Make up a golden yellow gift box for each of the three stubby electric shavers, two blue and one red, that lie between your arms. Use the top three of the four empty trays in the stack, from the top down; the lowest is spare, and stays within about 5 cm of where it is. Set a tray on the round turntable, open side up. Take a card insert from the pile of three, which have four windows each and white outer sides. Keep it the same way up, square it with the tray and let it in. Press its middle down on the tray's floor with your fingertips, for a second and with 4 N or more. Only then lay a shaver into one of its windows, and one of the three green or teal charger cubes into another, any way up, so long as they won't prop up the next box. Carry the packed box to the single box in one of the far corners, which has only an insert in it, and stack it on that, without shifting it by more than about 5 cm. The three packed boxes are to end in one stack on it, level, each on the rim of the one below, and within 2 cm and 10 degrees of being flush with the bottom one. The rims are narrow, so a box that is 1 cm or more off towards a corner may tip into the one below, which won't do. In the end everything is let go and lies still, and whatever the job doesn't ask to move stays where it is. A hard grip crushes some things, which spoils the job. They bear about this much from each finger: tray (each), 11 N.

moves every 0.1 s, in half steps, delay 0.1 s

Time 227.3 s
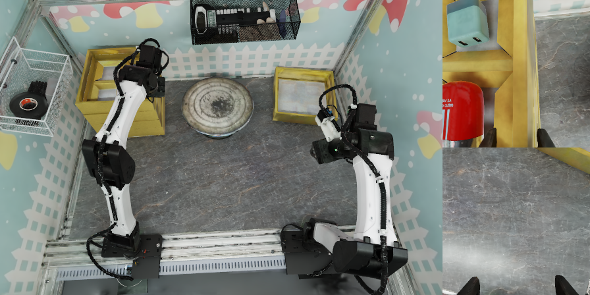C563 R577690343488591540596500529057 L435692406478582552598521508029

L524400431514502495500
L528396436518500495500
L531390454520498495500
L532414468520496495500
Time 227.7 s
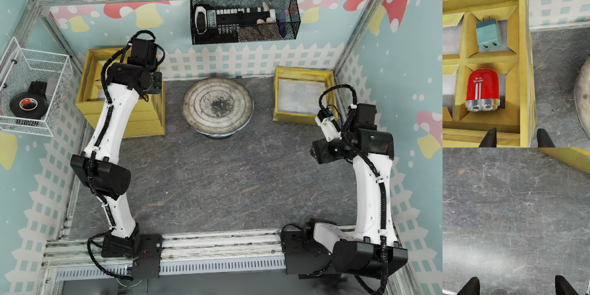C563 R577690343488591540596500529057 L438674398482578560598518507029

L530440470518496495500
L520478475508496498500
L511490489504496498500
L506496502504494498500
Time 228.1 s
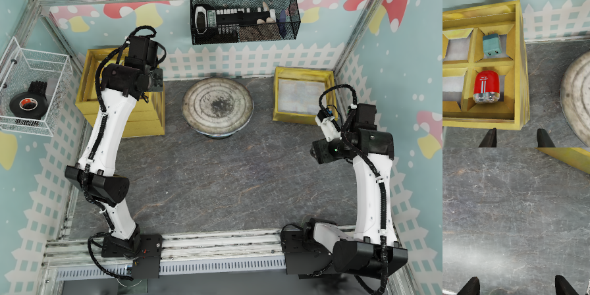C563 R577690343488591540596500529057 L441664392483572567598516508029

L506502506
L506502506
L508502506
L508502504
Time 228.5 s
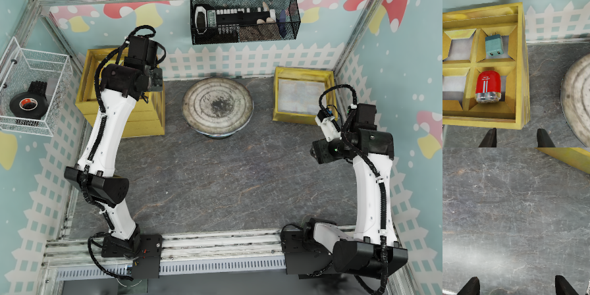C563 R577690343488591540596500529057 L441664392482572567598515510029

L508504506
L506504506
L504504506
L502504506
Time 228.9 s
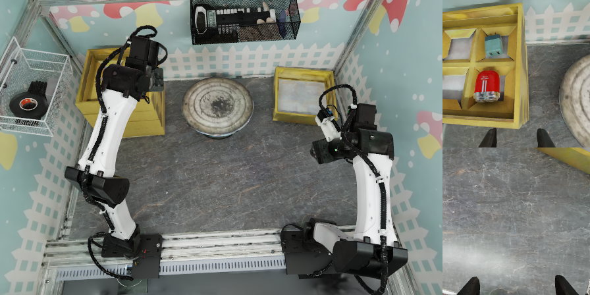C563 R577690343488591540596500529057 L441663392482572567598515511029

L502504506
L502502506
L502502504
hold
L502496502
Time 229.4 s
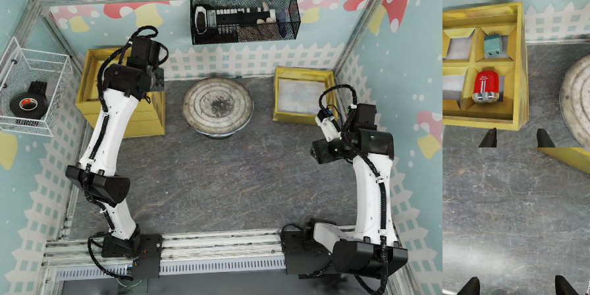C563 R577690343488591540596500529057 L442664393482572567598515511029

hold
hold
hold
hold
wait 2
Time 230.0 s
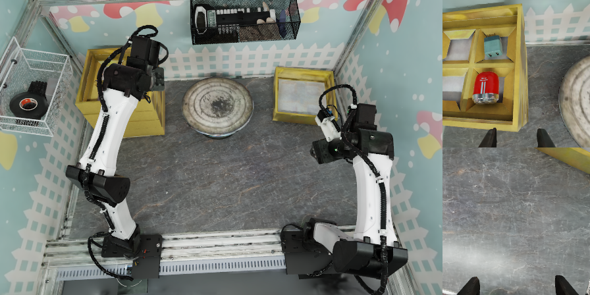C563 R577690343488591540596500529057 L442664393482572567598515511029

hold
hold
hold
hold
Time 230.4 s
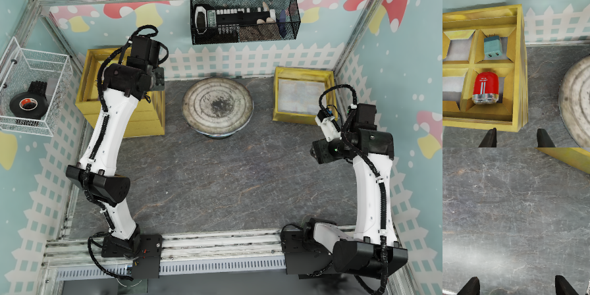C563 R577690343488591540596500529057 L442664393482572567598515511029

hold
hold
hold
hold
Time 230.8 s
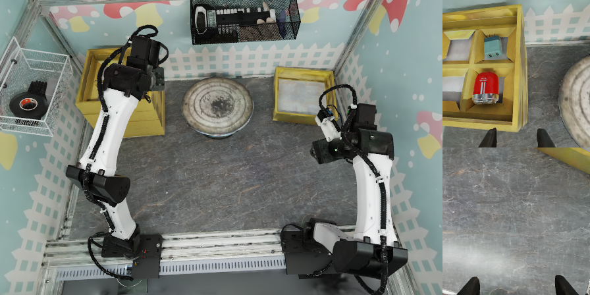C563 R577690343488591540596500529057 L442664393482572567598515511030

done
